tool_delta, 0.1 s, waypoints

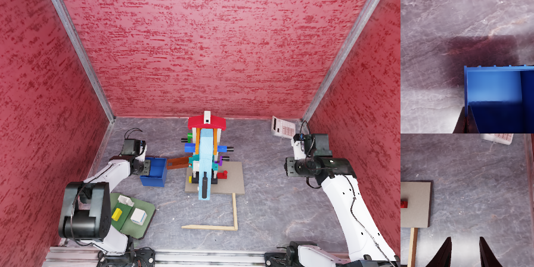R 351 673 404, 1 85 52, 100 0 -2, 33. L -258 827 486, 3 89 45, 100 0 -6, 2. Camera 898, 0 76 65, 100 -1 0

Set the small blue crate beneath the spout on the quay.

R500499500501500501499 L502503499501505498498
